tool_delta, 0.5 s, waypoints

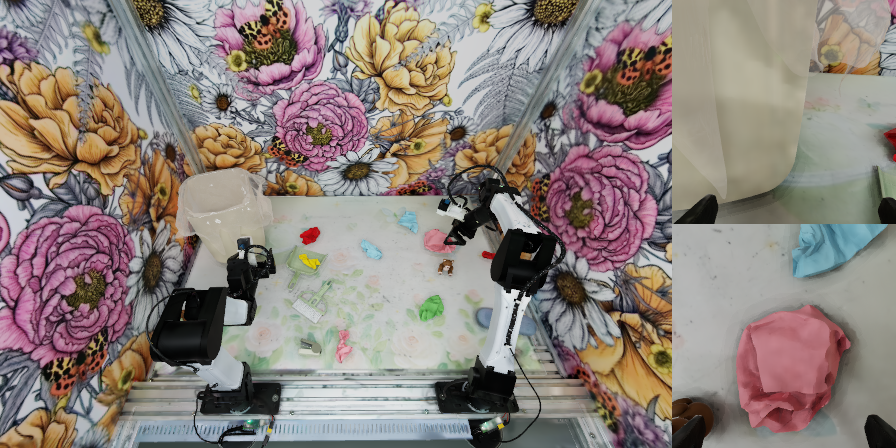R 402 787 619, -36 91 21, 52 1 85, 93. L -266 767 522, -6 27 96, 100 -2 7, 94. Camera 880, 0 77 64, 100 1 0

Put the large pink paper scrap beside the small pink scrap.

R472500577503500492501 L500500500500500500501
